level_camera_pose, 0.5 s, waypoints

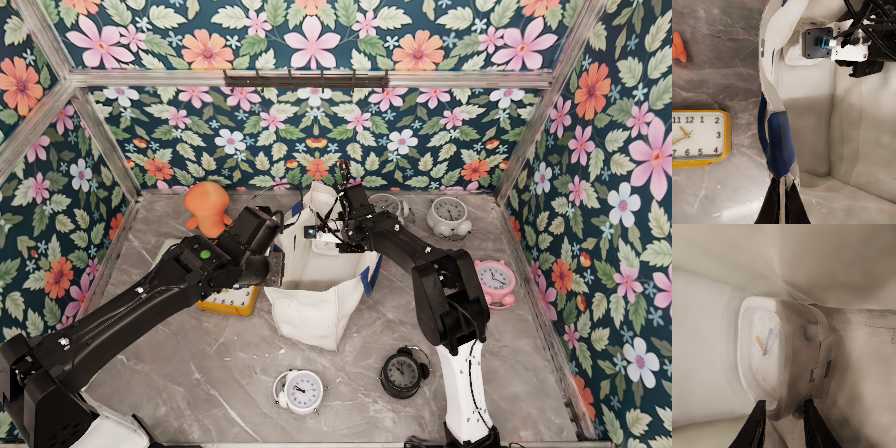R 16 808 632, -26 80 55, -2 -57 82, 27. L -130 675 442, 21 82 53, 98 -13 -18, 3. Camera 900, 0 77 64, 100 0 0
R504702408474580555498443582027 L468669360521582553598487482003

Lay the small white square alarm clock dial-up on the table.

R505697403476583551496447585000 L467669360521582554598487482000
